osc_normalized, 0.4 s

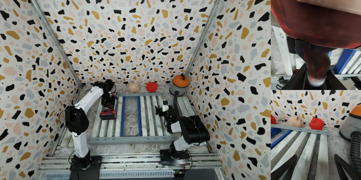R 355 -285 103, 96 11 -26, 12 -99 3, 94. L 358 138 156, 3 -10 -99, 9 -99 10, 41. Camera -144 -22 891, 67 -5 -74, -9 -100 -1

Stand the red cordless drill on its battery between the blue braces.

[0.000, 0.000, 0.000, 0.000, 0.000, 0.000, -1.00, 0.068, -0.184, 0.184, -0.414, -0.282, -0.173, 1.00]
